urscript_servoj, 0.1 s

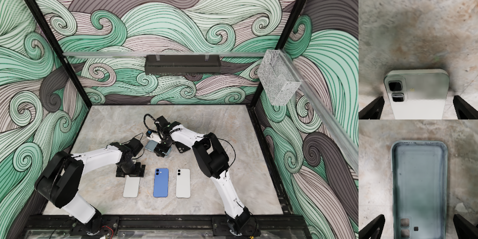R joints 39 131 102 -43 -9 -25, 379 37 27, 15 31 -94, 91 -42 1, 92. L joints -29 95 50 -46 1 -29, 224 177 17, 0 -1 -100, -1 -100 1, 93. Camera -133 -63 885, 65 0 -76, 0 -100 0
servoj([0.6870, 2.2899, 1.7715, -0.7473, -0.1572, -0.4313]) # right
rq_move(4) # right
servoj([-0.5027, 1.6495, 0.8774, -0.8045, 0.0143, -0.5000]) # left
rq_move(1) # left

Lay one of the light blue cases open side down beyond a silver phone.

servoj([0.6898, 2.3288, 1.8075, -0.7682, -0.1541, -0.4295]) # right
rq_move(0) # right
servoj([-0.5060, 1.6515, 0.8837, -0.8399, 0.0121, -0.5119]) # left
rq_move(0) # left
